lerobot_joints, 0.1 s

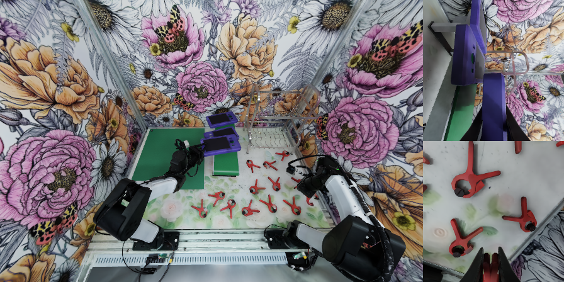R joints -28 69 48 -56 -4 -67, 207 -401 103, 23 -4 -97, 62 -77 17, 18. L joints -24 90 35 53 14 -90, 389 82 220, 78 -62 -3, 3 -1 100, 22. Camera -65 58 796, 65 -1 -76, -1 -100 0
{"right_j1.pos": -27.9, "right_j2.pos": 69.3, "right_j3.pos": 47.8, "right_j4.pos": -55.6, "right_j5.pos": -4.1, "right_j6.pos": -67.5, "right_grip.pos": 20, "left_j1.pos": -24.4, "left_j2.pos": 89.6, "left_j3.pos": 35.1, "left_j4.pos": 52.9, "left_j5.pos": 14.3, "left_j6.pos": -90.3, "left_grip.pos": 24}

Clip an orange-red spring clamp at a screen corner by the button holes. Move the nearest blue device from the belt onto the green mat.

{"right_j1.pos": -19.5, "right_j2.pos": 63.1, "right_j3.pos": 47.0, "right_j4.pos": -56.4, "right_j5.pos": -6.5, "right_j6.pos": -66.8, "right_grip.pos": 0, "left_j1.pos": -18.3, "left_j2.pos": 92.7, "left_j3.pos": 43.3, "left_j4.pos": 50.0, "left_j5.pos": 32.4, "left_j6.pos": -90.2, "left_grip.pos": 0}
